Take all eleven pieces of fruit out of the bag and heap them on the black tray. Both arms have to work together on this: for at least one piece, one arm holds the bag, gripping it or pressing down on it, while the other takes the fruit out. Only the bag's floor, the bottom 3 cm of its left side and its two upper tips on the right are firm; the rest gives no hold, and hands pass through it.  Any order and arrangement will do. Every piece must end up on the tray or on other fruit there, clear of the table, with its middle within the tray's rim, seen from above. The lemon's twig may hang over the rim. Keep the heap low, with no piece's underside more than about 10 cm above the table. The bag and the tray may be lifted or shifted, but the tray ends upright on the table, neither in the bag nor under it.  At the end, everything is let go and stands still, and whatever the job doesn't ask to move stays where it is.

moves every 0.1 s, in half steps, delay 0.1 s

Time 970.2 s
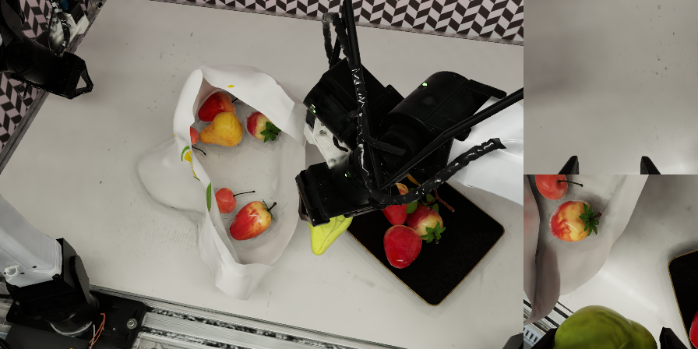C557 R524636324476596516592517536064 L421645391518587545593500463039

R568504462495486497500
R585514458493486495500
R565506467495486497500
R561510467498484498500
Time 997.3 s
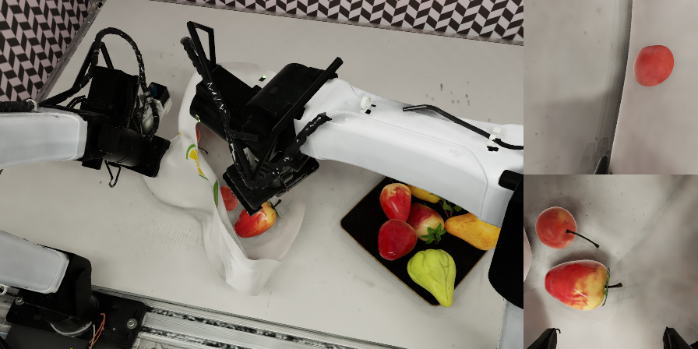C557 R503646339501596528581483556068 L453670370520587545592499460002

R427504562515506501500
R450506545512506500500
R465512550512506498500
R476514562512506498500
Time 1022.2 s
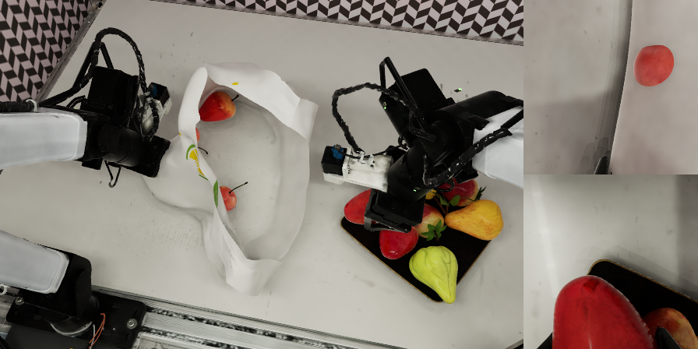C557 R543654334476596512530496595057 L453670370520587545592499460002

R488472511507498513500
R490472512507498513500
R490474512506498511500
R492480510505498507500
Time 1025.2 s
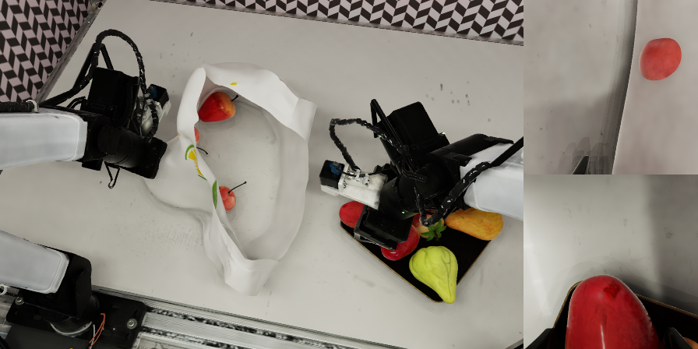C557 R543666336475594522538489592069 L452671370518588544592502460025

R478398492505518507500 L507440507
R451388491511530516500 L508412511505500495500
R434398489510540520500 L508402511505500495500
R432428487506546519500 L490408512
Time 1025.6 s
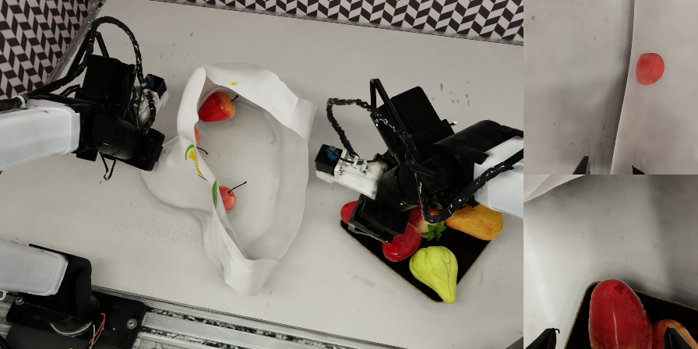C557 R537654334473592527544487589069 L452663371518587545592502460025

R436444497504550520500 L474416513
R455454507506546517500 L470438512
R461458520507544517500 L459454518496502499509
R459462529509542516500 L450468526494506499509
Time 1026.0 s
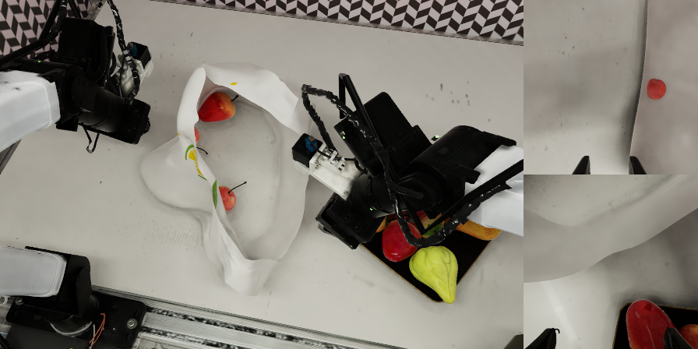C557 R527648331472590532560490580069 L448651374518587547593501463027

R449462533512540518500 L439472541494506499505
R459468531511530516500 L458478533498508498500
R460470535511530516506 L462482534502510498507
R459470539514532518506 L456484537501510496507
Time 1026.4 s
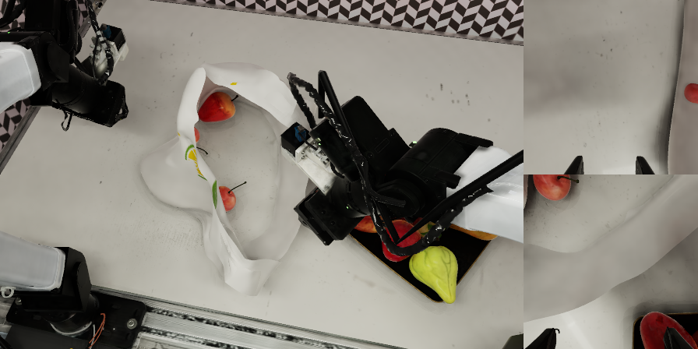C557 R522646332473588538572492569070 L438649380516588544593501464035

R447470541514534520500 L439482553503506495500
R458472535514528518500 L460482543505506497500
R454472544514534520500 L464482542507506496500
R447472551517540523500 L460482545507506496500
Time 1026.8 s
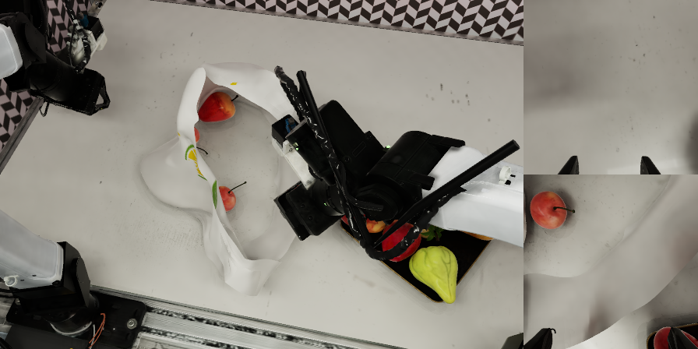C557 R516646335474586544580494559074 L428648385516589543594500465039

R435474560520548527507 L466482542505504497500
R433478562520552529507 L481484528505504497500
R438476568522554530507 L502486512505506497500
R441474573522556530500 L508486509505506495500
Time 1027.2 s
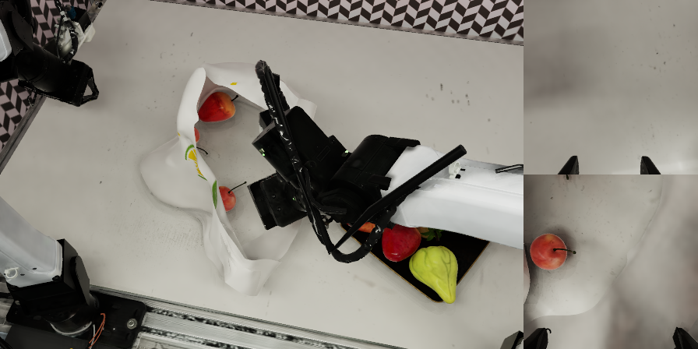C557 R508648340477582552590498543081 L423648390516588544594500465039

R446476576525556532500 L506486509503504495500
R448478576525556532500 L506486509504504497500
R454482577524556530500 L504488509
R455482578524556530500 L503494505
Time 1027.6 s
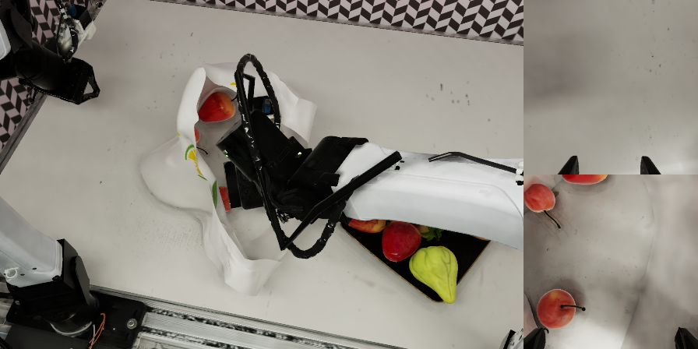C557 R500650348483576562598506519083 L424647390518588545593500463039

R459482582524556530500
R463486581524554530500
R468490582524554530500
R469494582524554528500
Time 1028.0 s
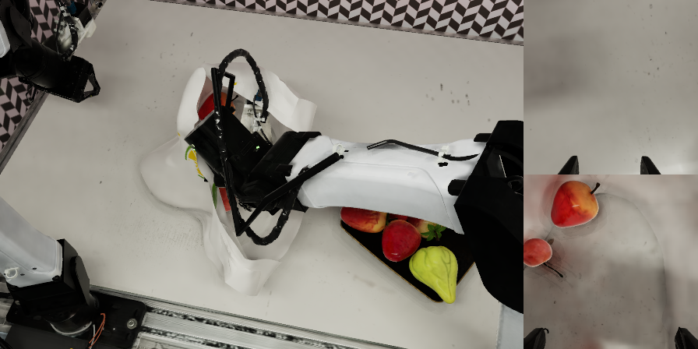C557 R493653359491570571599516496083 L424646391519587545593500463039

R474494583524552526500
R483494577521548524500
R493492567518542519500
R502488549515532513500
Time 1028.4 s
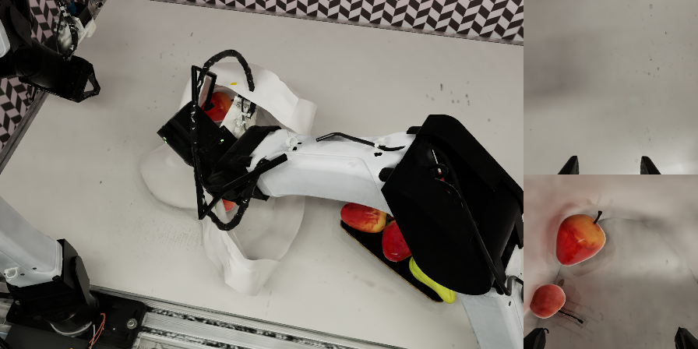C557 R486656368499564577593528478083 L424646391519587545593500463039

R505490544512526508500
R510492541509524504500
R508496541509522504500
R511498536509520502500
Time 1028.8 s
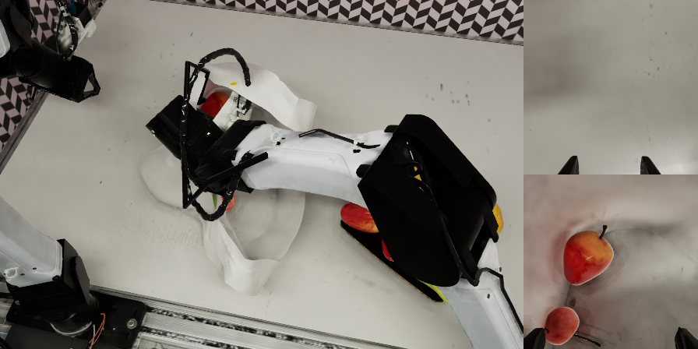C557 R484656373503561579589535470083 L424646391519587545593500463039

R513500532508518500500
R511498533508516500500
R509496533508516500500
R510494531506516499500
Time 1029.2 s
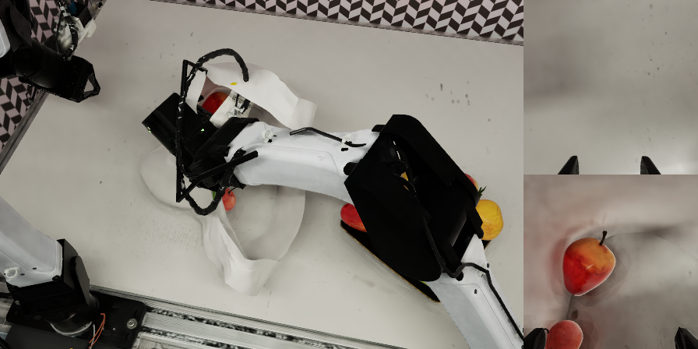C557 R483657376505560580586538466083 L424646391519587545593500463039

R511494526506514499500
R516492519505510497500
R517494515505508495500
R517494515505508495500
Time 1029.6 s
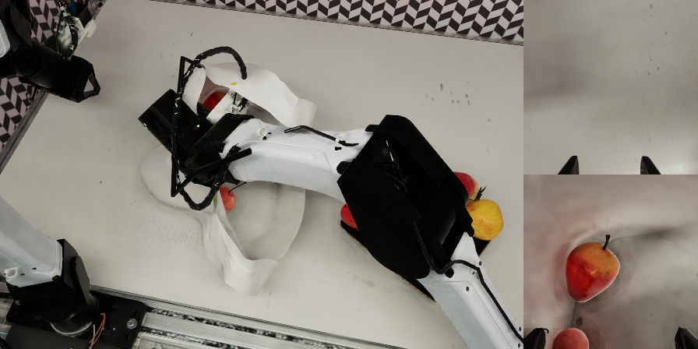C557 R482657377506560580584539464083 L424646391519587545593500463039

R517494515505508495500
R515494515505508497500
R508496511504504497500
R503498505
